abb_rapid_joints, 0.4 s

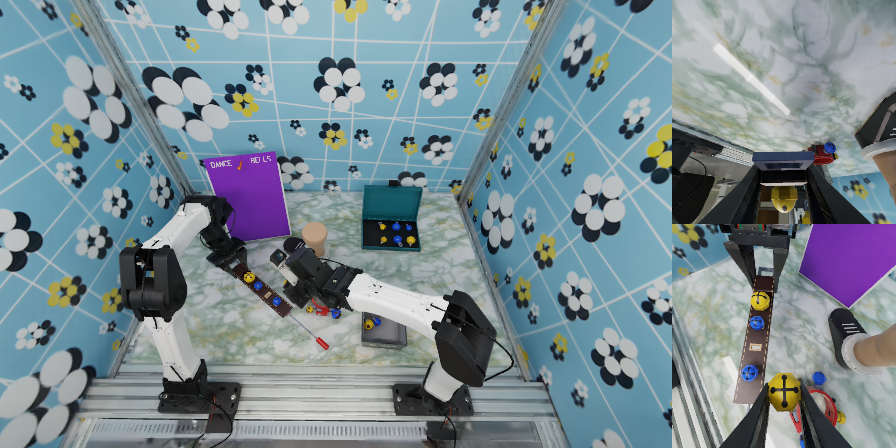R joints 58 94 71 -24 2 0, 250 74 167, 39 56 -73, 83 -56 2, 29. L joints -2 113 96 -85 17 -52, 322 247 115, -23 -28 -93, 79 -62 -1, 40. Camera -110 -53 880, 63 1 -78, 1 -100 0
T_ROB_R: MoveAbsJ [57.7,93.7,70.8,-23.6,2.3,-0.5], vmax, fine, tool0;
T_ROB_R: g_MoveTo 28.8;
T_ROB_L: MoveAbsJ [-1.6,113.1,95.6,-84.8,16.7,-52.1], vmax, fine, tool0;
T_ROB_L: g_MoveTo 40.0;

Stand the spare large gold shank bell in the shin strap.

T_ROB_R: MoveAbsJ [64.8,96.3,65.3,1.8,10.9,8.6], vmax, fine, tool0;
T_ROB_R: g_MoveTo 0.0;
T_ROB_L: g_MoveTo 0.0;
